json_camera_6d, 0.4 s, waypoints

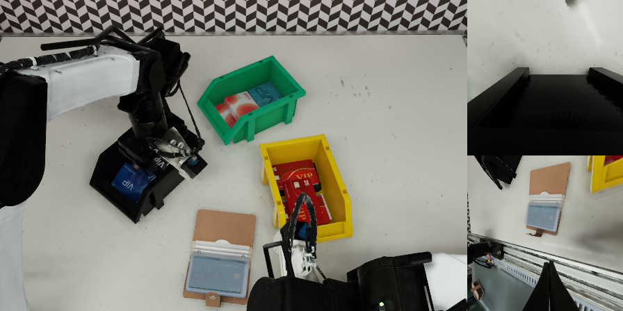R 41 210 615, -43 21 88, 90 19 39, 0. L -138 7 837, 2 56 83, -64 64 -42, 60. Camera 715, 0 -58 -81
{"right": {"position": [0.041, 0.210, 0.615], "rotation": [0.080, -0.959, 0.273, 0.900, 0.187, 0.393], "gripper": 0.000}, "left": {"position": [-0.138, 0.007, 0.837], "rotation": [0.767, 0.523, -0.373, -0.642, 0.641, -0.420], "gripper": 0.060}}

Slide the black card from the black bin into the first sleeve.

{"right": {"position": [0.041, 0.210, 0.615], "rotation": [0.079, -0.959, 0.273, 0.900, 0.186, 0.394], "gripper": 0.000}, "left": {"position": [-0.136, -0.005, 0.823], "rotation": [0.767, 0.529, -0.364, -0.640, 0.667, -0.380], "gripper": 0.049}}
